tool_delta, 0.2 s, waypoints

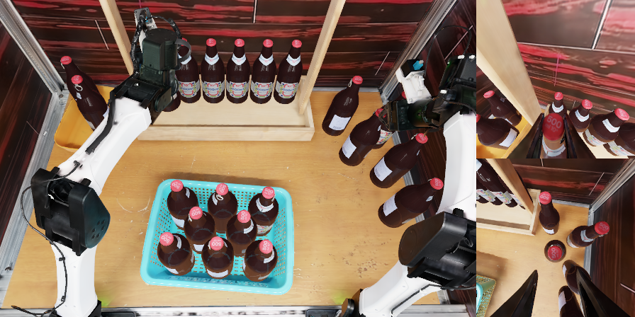R 397 601 457, -10 82 56, 98 0 18, 57. L -196 545 612, -33 25 91, 94 -2 35, 29. Camera 867, 3 88 48, 100 -3 0

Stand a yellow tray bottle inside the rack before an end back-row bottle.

R501500498500500500499 L499486501517501496471
